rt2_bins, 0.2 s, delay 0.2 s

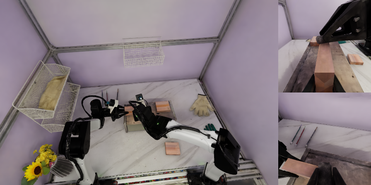R 370 39 231, 87 24 -44, 27 -96 1, 22. L 375 113 180, 1 -100 -2, -100 -1 0, 21. Camera -50 55 882, 63 -4 -78, -8 -100 -2

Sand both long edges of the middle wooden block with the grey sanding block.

0 129 112 136 127 128 127 255 128 128 130 129 135 128 255
